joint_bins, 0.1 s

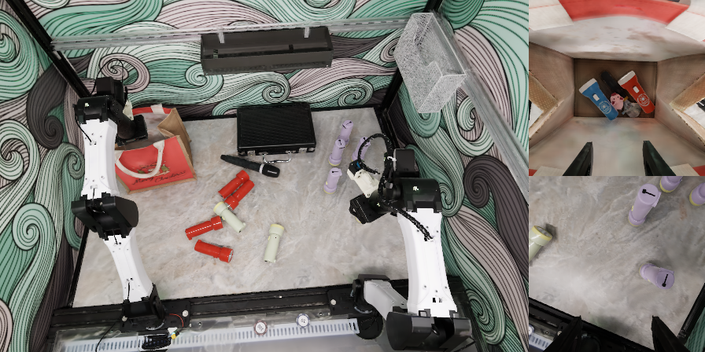R joints -7 63 73 -81 -11 -30, 210 -297 229, 33 15 -93, 42 -91 0, 60. L joints 4 130 148 -87 -1 -8, 490 339 233, 37 4 -93, 20 -98 4, 42. Camera -111 -27 979, 50 -2 -87, -7 -100 -2

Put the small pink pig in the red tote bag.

128 128 128 128 128 128 166 129 118 119 128 131 129 115
